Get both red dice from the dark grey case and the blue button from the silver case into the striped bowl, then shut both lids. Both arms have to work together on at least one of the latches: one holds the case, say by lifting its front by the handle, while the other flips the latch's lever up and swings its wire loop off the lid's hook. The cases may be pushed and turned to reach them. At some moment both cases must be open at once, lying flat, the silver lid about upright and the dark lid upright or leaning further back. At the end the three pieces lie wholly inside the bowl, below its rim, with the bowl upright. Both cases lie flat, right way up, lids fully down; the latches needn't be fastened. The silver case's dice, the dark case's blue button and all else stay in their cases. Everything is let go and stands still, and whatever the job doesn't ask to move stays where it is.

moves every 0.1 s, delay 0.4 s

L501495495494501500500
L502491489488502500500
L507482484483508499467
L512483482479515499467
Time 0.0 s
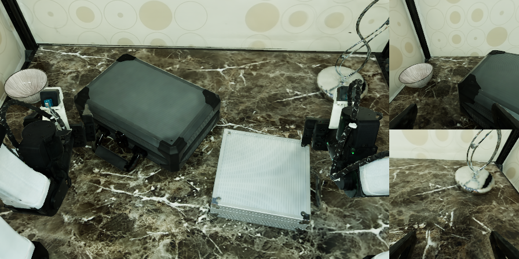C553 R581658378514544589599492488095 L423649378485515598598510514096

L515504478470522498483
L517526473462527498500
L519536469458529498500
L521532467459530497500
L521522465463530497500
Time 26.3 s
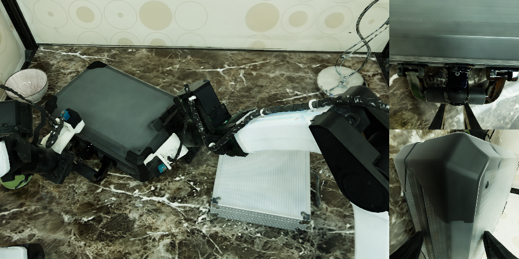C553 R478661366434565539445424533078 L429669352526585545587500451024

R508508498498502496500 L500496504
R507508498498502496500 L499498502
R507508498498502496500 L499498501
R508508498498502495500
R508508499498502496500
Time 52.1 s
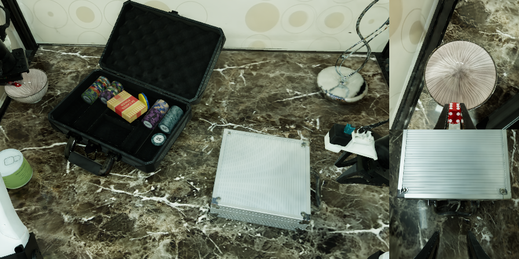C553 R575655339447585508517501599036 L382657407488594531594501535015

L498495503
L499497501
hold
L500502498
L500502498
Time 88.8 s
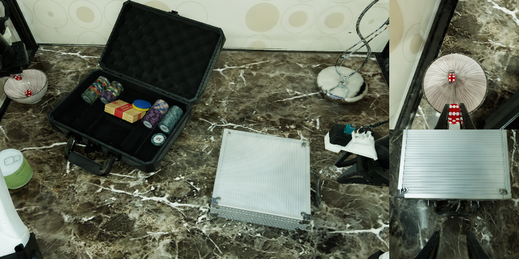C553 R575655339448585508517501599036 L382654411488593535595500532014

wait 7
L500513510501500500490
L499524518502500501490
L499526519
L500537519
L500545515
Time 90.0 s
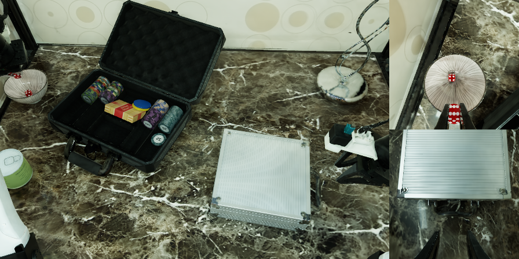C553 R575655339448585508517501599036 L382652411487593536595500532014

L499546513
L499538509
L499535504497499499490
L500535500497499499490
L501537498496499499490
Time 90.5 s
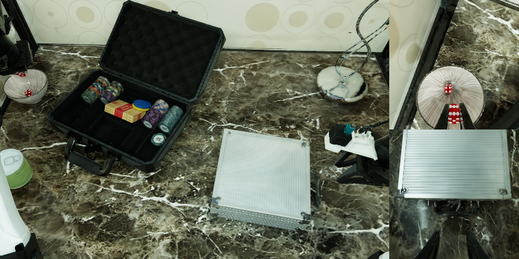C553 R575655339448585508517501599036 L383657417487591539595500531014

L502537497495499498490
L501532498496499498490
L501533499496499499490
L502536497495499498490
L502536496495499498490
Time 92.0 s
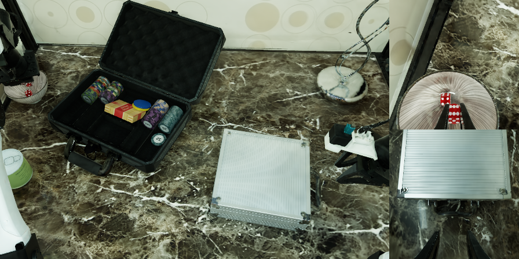C553 R575655339448585508517501599036 L383668417487592538595500532014

L499498500
L499498500
L499498500
L499498500
hold
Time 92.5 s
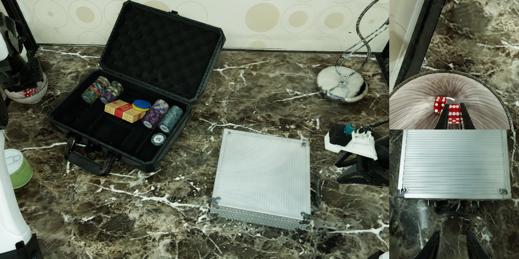C553 R575655339448585508517501599036 L383672417488593535595500532014

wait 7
L500499500500500500515
L500498500500500500515
L500498500500500500513
hold
hold
hold
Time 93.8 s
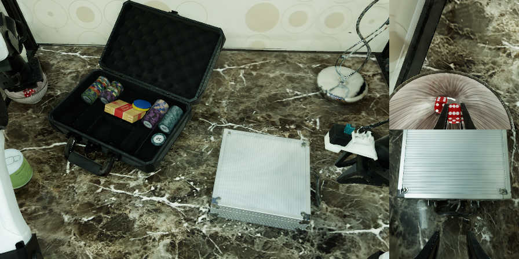C553 R575655339448585508517501599036 L383672417487593535595501533021

L501488496499500499500
L503477493497500499500
L503460492497500499500
L503447492497500499500
L503434493500500500500
L503427493502500501500
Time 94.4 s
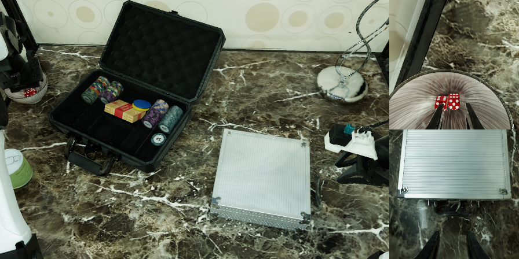C553 R575655339448585508517501599036 L383671416488593534595501533028

L518440486502501500479
L533453479501501500479
L555476468496502498490
L569489463494503497500
L574498460493502497500
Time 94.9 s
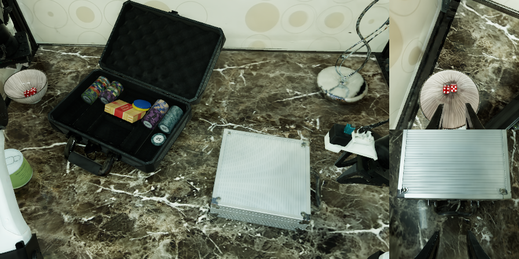C553 R575655339448585508517501599036 L383649418486591538595500533023

L572501459493501497500
L568499460494499497500
L566498460494499497500
L565499459493498497500
L565501457492498497500
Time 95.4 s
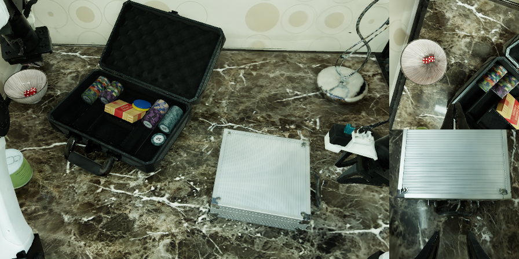C553 R575655339448585508517501599036 L406640405491594533596500526004

L566502455492498497500
L565503453491498497500
L564503453491497497500
L563502454491497498500
L562503453490497498500
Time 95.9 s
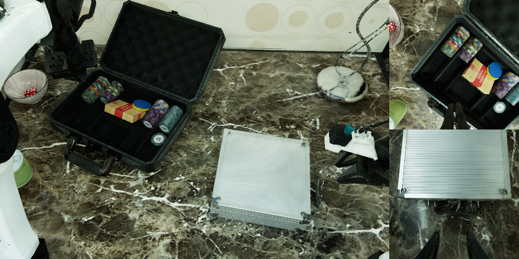C553 R575655339448585508517501599036 L436639390495596527598499521004

L562503453490497498500
L561502454490496498500
L563501457491496498500
L565504458490496498500
L565509458488497499500
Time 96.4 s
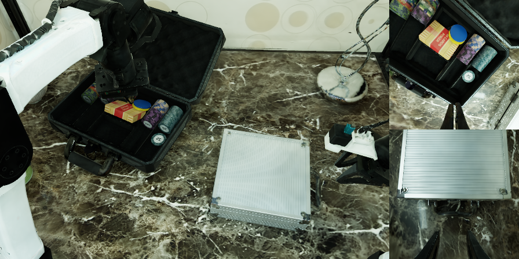C553 R575655339448585508517501599036 L466639373500598520599496517004

R499505502501500502500 L563512457487497500500
R498510504503500503500 L562511457487497500500
R496517504503500506500 L560519460488496501500
R495522503503501508500 L558528462489496503500
R495524504503501509500 L548543469490496505500
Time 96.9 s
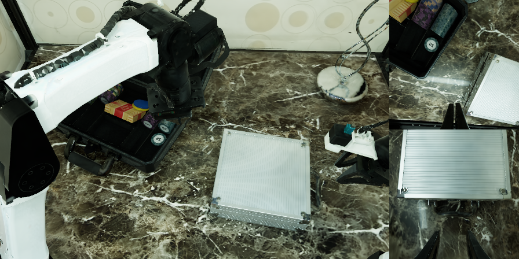C553 R575655339448585508517501599036 L494636357506599514599493513004

R494523505504501509500 L539553475492496506500
R494521505504501509500 L521553484494495505500
R495519504504501508500 L511546493496496502500
R496515503503501507500 L499537497497496502500
R497512501502501506500 L495531497497497503500
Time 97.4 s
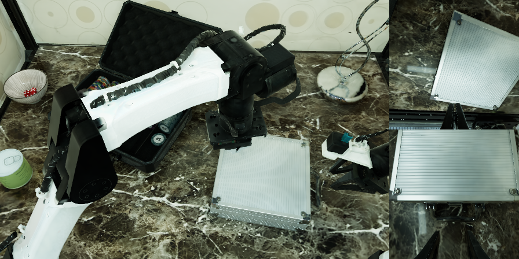C553 R573661339443582509518501598036 L521644342507600505599493512004

R497507502501500505500 L495520498497498503500
R498504501501500504500 L496512498497499502500
R498503501501500503500 L495509498497499502500
R499502501 L494509497497499502500
R499502501 L494509497497499503500
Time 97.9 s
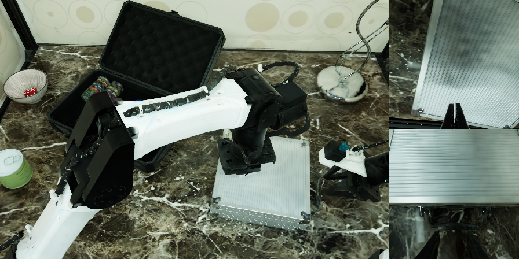C553 R572667339438577511518501598036 L525657339503600503599496515004

R498502500 L493509497497499503500
R498502500 L493508497497499503500
R499501499 L494508497497499503500
L496505498498499502500
L497504498
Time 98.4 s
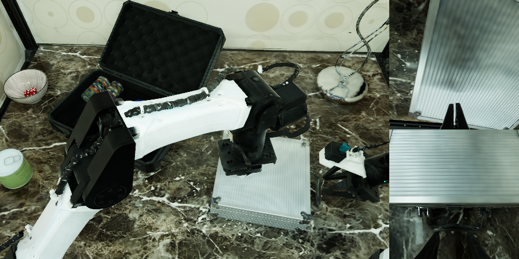C553 R572668339437576511518500598036 L525658339504600503599496515004

L497504498
L498503498
L499502499
hold
hold
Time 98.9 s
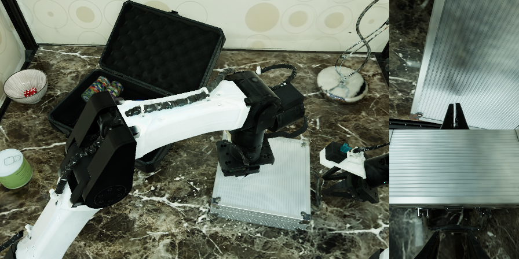C553 R572668339435575512518500598036 L524659339503600501599497516004

hold
hold
hold
R496506503501500499500 L501502501
R492512507502500499500 L502505501
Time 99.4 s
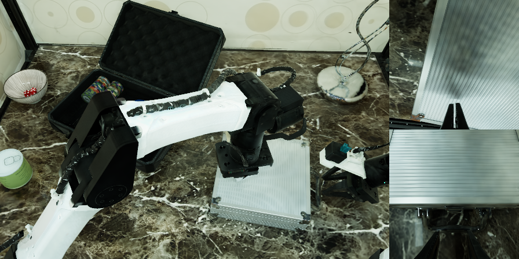C553 R572668339435575512518500598036 L523660338501600500599499516004

R489516507 L502508501
R487516508 L502510501
R489514508 L502512502
R491512507501502500500 L504511502
R493509507 L505511503502500498500
R493506506 L505512503502500497500
R493504506 L506521504502500497500
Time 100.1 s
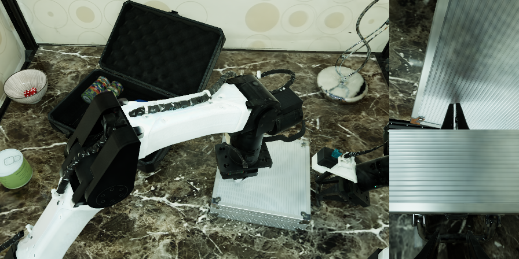C553 R569673339436576511518500598036 L523662338500600500599500516004

R494503505 L507527504502500497500
R495503504 L508532505502500498500
R496502503 L505536503
R497501502 L504540503
R498501502499500500500 L504542502500500501500
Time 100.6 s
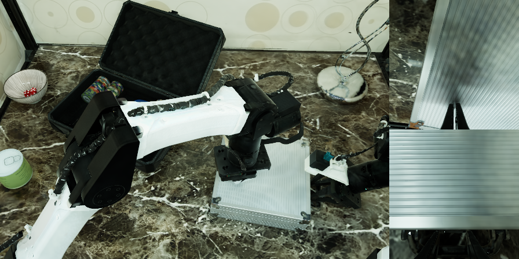C553 R566676340435575512519500598036 L523663338502600500599498517004

R499501502 L503545502499500503500
R499501502 L502548502498500503500
R500501502 L502551501498500504500
R500500502 L501553501498501504500
R501500502 L501553501498500504500
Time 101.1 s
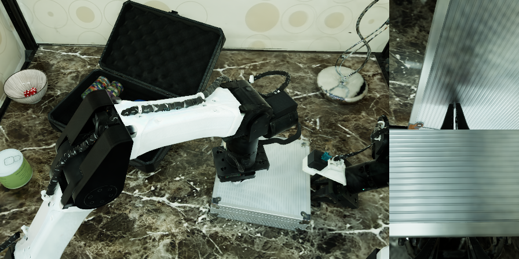C553 R565677340435575513519500598036 L523663338505600502599495516004

R502500503 L501553501498500504500
R502500503 L501553501498500505500
R502500502 L501553501497500505500
L501553501497500505500
L501553501498500505500
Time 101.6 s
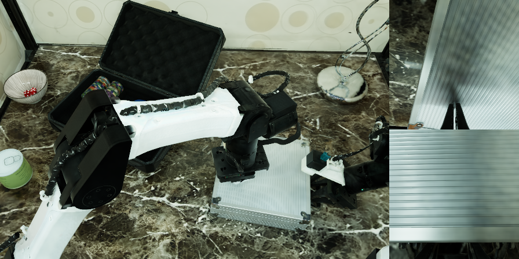C553 R565677340434575512519501598036 L523663338505600502598494516004

L501553501498501505500
L501553501497500505500
R500500500500500499464 L501553501498500505500
R500500500500500499464 L501553501497500505500
R500500500500500500479 L501553501497500505500
R500500500500500500479 L501553501498501505500
R500500500500500500479 L501553501498501505500
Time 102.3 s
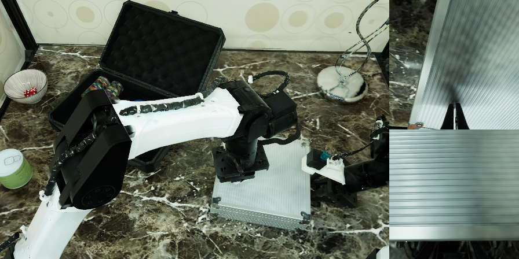C553 R565677340435575512519501598029 L523663338505600502598494516004

R503501498499500492490 L501553501497500505500
R507502498497500485490 L501553501497500505500
R507502498497500485490 L501553501498501505500
R507502497497500484490 L501553501498501505500
R508502497497501482490 L501553501497500505500
R508501497496501479490 L501553501497500505500
R509501497496501478490 L501553501498500505500
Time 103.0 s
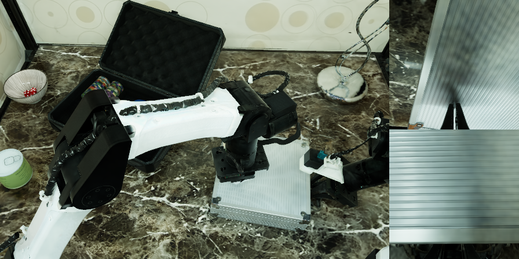C553 R565677340440579511519500598022 L523663338506600502598494516004

R506500498496501481490 L501553501498501505500
R503498499497501483490 L501553501498501505500
R502499499498501488490 L501553501497500505500
R501500499499501494490 L501553501497500505500
L501553501498501505500
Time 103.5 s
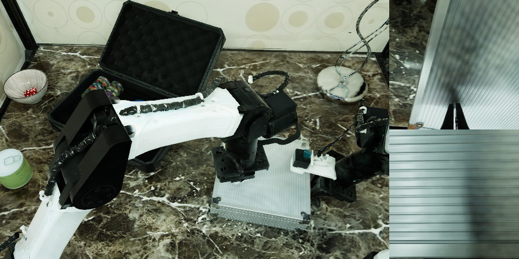C553 R566677340459591507519500598022 L523663338506600502598494516004

L501553501498500505500
L501553501497500505500
L501553501497500505500
L501553501498500505500
L501553501498500505500
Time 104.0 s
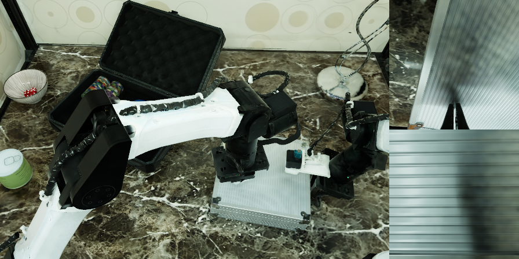C553 R567676340471596505519501598022 L523663338506600502598494516004

R500500499500501500515 L501553501498500505500
R500500500500501500515 L501553501497500505500
R500500499500501500513 L501553501497500505500
L501553501497501505500
L501553501498501505500
L501553501498500505500
R497493498501499508500 L501553501497500505500
R495485497501499515500 L501553501497500505500
R493481498502499518500 L501553501498501505500
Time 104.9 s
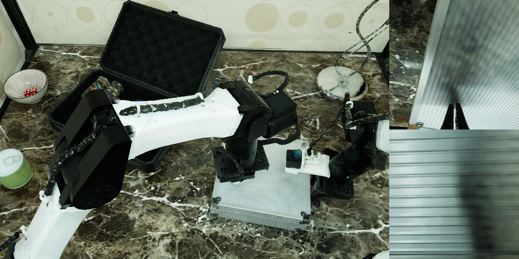C553 R567676340472596505520501598035 L523663338506600502598494516004

R493479499503498519500 L501553501498501505500
R490483502503497514500 L501553501497500505500
R488486504503497509500 L501553501497500505500
R490488505503498506494 L501553501498500505500
R493490505503499504494 L501553501498501505500
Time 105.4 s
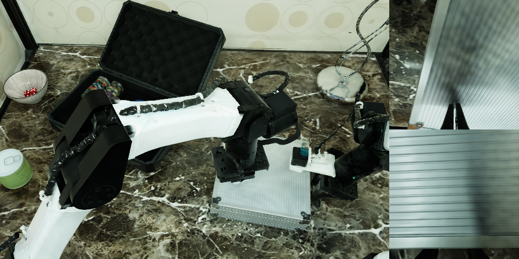C553 R567674340463593506521502598035 L523663338506600502598494516004

R495491505502499504500 L501553501497500505500
R495492503501499504500 L501553501497500505500
R495492503501499503500 L501553501498500505500
R495492503501499503500 L501553501498501505500
R496494502501499503500 L501553501498501505500
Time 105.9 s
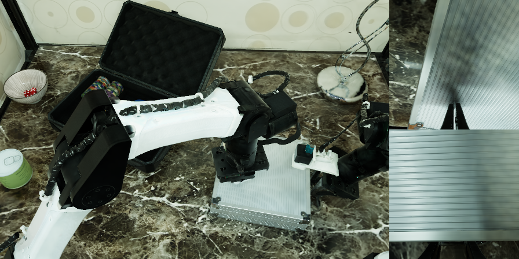C553 R566672340457590508520501598030 L523663338506600502598494516004

R498496501 L501553501498500505500
R499498500 L501553501497500505500
L501553501497500505500
R501499501 L501553501497501505500
L501553501498501505500
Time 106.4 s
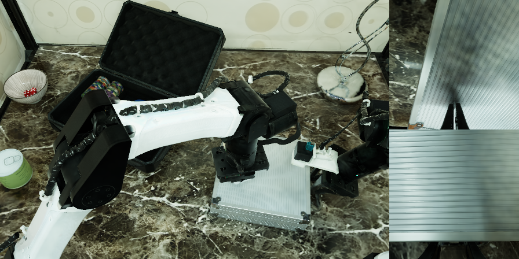C553 R565671340454589508520501598030 L523663338506600502598494516004

L501553501498500505500
L501553501498500505500
L501553501497501505500
R500500501500500500495 L501553501497501505500
R500500501500500500495 L501553501497501505500
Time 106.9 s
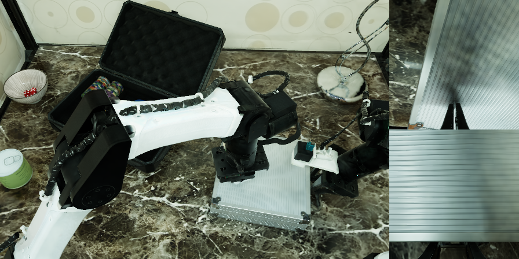C553 R564670340454588508519501598030 L523663338506600502598494516004

R500500501500500500495 L501553501498500505500
R500501499500500500495 L501553501498500505500
R500501499500500500495 L501553501498500505500
R500501499500500500495 L501553501497500505500
R500501499500500500509 L501553501497501505500
R499497498500500503500 L501553501498501505500
R499493497500500507500 L501553501498500505500
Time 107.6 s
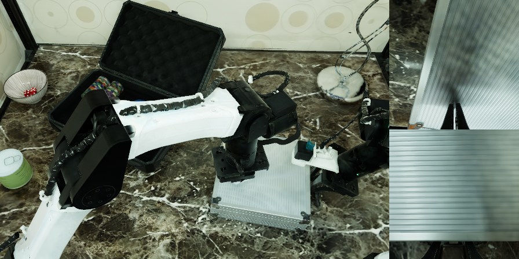C553 R564670341454588508519501598025 L523663338506600502598494516004

R501491497501500512500 L501553501497500505500
R503490497501500515500 L501553501497501505500
R505493497501500516500 L501553501498500505500
R508497497501499514500 L501553501498500505500
R509499497501499511500 L501553501497500505500
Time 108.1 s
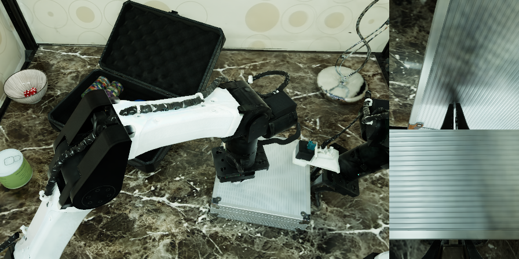C553 R565669341452587509519501598025 L523663338506600502598494516004

R510501497500499507500 L501553501497500505500
R511502497499499503500 L501553501497501505500
R512503497 L500553501498500505500
R513505497499500500500 L500553501498500505500
R514506497 L500553501498500506500
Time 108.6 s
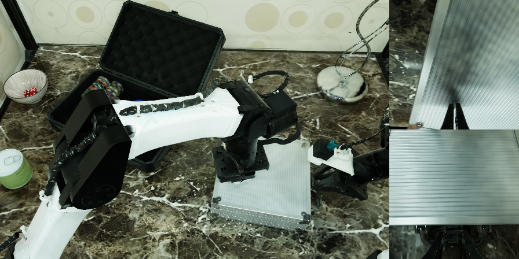C553 R567668340436576513519500598025 L523663338506600502598494516004

R509507496 L500553501497501506500
R504506495496499500500 L500553501497500506500
R502505495496499500500 L500553501497500506500
R502505495496499500500 L500553501498500505500
R502505494496500500500 L500553501498500505500
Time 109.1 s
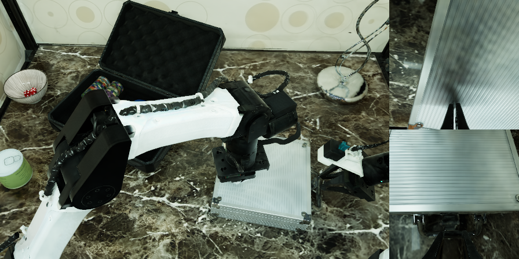C553 R570667341434574515520497598024 L523663338506600502598494516004

R502505495495500500500 L500553501498500505500
R502504495496500500500 L500553501498500506500
R501503496 L500553501497500506500
R501502497 L500553501497500506500
R501501498 L500553501498500505500
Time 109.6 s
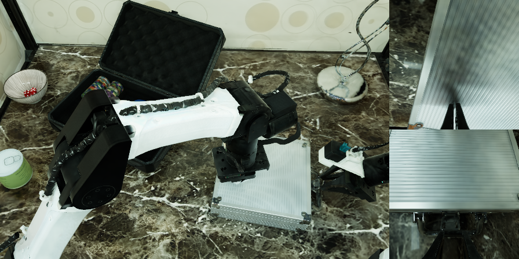C553 R571668340434574514519498598024 L523663338506600502598494516004

L500553501498501505500
L500553501498501505500
L500553501497500506500
L500553501497500506500
R500500500500500500514 L500553501497500506500
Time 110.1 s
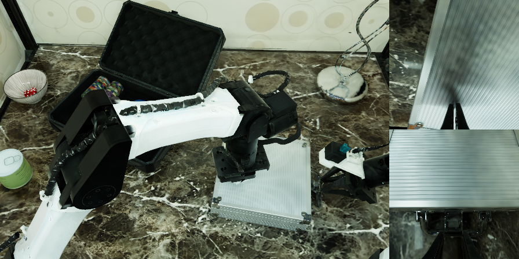C553 R571669339434574512519500598024 L523663338506600502598494516004

R500500500500500500507 L500553501498501505500
L500553501498501505500
L500553501498500505500
L500553501497500506500
L500553501497501506500
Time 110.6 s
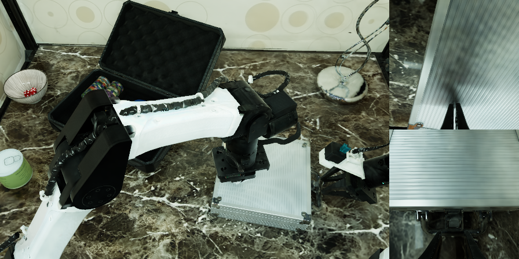C553 R571669339434574512519501598032 L523663338506600502598494516004

L500553501498500506500
R499499501500500496500 L500553501498500505500
R499497501499500493500 L500553501498500505500
R498494501499500490500 L500553501498501505500
R496491503500501489500 L500553501498501506500
R495492505500501489483 L500553501497500506500
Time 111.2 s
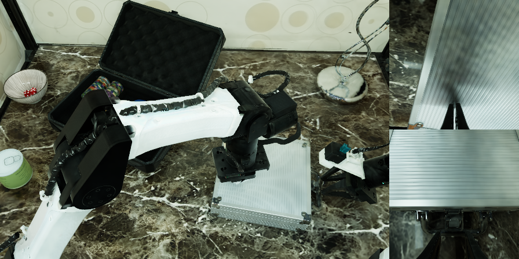C553 R571669339434574512519501598032 L523663338506600502598494516004

R495495506500502490483 L500553501498500506500
R495499506500502492491 L500553501498501506500
R495500508501503493500 L500553501498500505500
R494504508502502495500 L500553501498500505500
R494506508503502497500 L500553501498500506500
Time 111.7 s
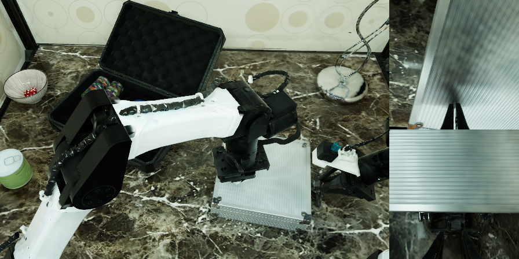C553 R570668339442581509517501598020 L523663338506600502598494516004

R496507507503502499500 L500553501497500506500
R495506504 L500553501497500506500
R492505503 L500553501498501506500
R489504503 L500553501498501505500
R487502503501500500500 L500553501498500505500
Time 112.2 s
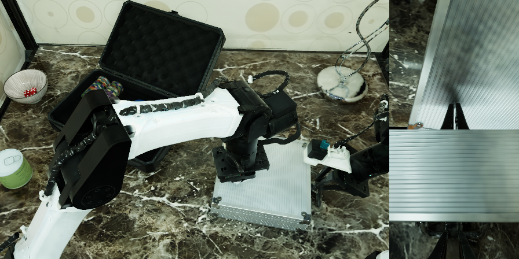C553 R568668340448585508518502598016 L523663338506600502598494516004

R488500503 L500553501498500505500
R493500502 L500553501497500506500
R496500502 L500553500497501506500
R496500503 L500553501498500506500
R496500503 L500553501498500505500
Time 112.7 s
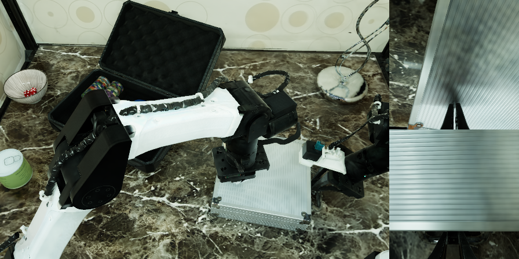C553 R566670340449585508519502598016 L523663338506600502598494516004

R496500503 L500553501498500505500
R496500502 L500553501498501505500
R497499501 L500553500497501506500
R498498501 L500553501497500506500
R498498501 L500553501497500506500
